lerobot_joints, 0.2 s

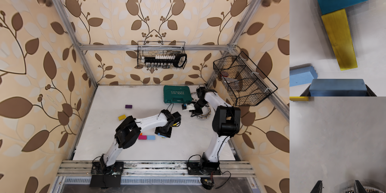R joints -4 113 88 -66 -11 -94, 369 -299 72, 0 20 -98, 100 -1 0, 40. L joints -61 124 102 -69 0 -44, 202 -55 59, -1 2 -100, -29 -96 -2, 60. Camera -127 59 889, 63 1 -77, 1 -100 -1
{"right_j1.pos": -4.4, "right_j2.pos": 113.0, "right_j3.pos": 88.3, "right_j4.pos": -66.1, "right_j5.pos": -11.4, "right_j6.pos": -93.9, "right_grip.pos": 43, "left_j1.pos": -61.1, "left_j2.pos": 124.2, "left_j3.pos": 101.8, "left_j4.pos": -68.8, "left_j5.pos": 0.1, "left_j6.pos": -43.9, "left_grip.pos": 64}

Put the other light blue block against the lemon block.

{"right_j1.pos": -4.4, "right_j2.pos": 113.0, "right_j3.pos": 88.3, "right_j4.pos": -66.1, "right_j5.pos": -11.4, "right_j6.pos": -93.9, "right_grip.pos": 43, "left_j1.pos": -66.0, "left_j2.pos": 126.1, "left_j3.pos": 104.2, "left_j4.pos": -68.0, "left_j5.pos": 0.5, "left_j6.pos": -60.6, "left_grip.pos": 20}
